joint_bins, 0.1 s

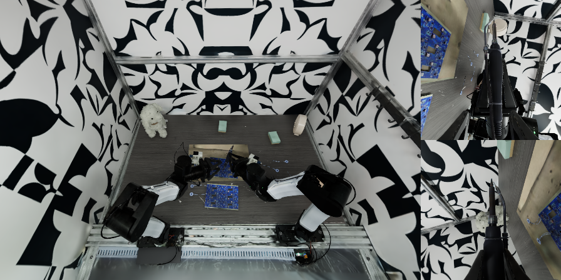R joints 48 97 30 56 18 106, 328 -19 145, 85 49 -18, -25 8 -96, 23. L joints -27 81 24 44 39 -89, 272 46 156, 38 -90 -21, 21 -14 97, 44. Camera -131 93 900, 60 -2 -80, -3 -100 0

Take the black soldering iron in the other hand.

128 128 128 128 128 128 0 128 128 129 126 128 128 126
